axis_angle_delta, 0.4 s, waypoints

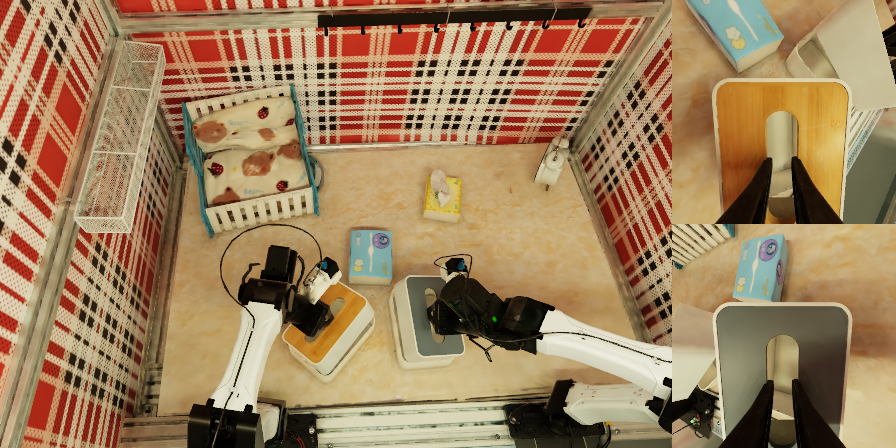R 204 -57 135, 43 35 -83, 11 -94 -34, 18. L 206 178 136, 11 -54 -83, -66 -67 34, 19. Camera -144 172 1107, 51 -2 -86, -5 -100 0

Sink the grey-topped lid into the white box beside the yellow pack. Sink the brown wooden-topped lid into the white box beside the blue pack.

right position: 0.6 0.0 -1.2; rotation: 0.12 0.99 -0.07 7.5; gripper: 2.8
left position: 0.0 -0.4 -1.2; rotation: 0.49 0.86 -0.16 6.8; gripper: 2.8
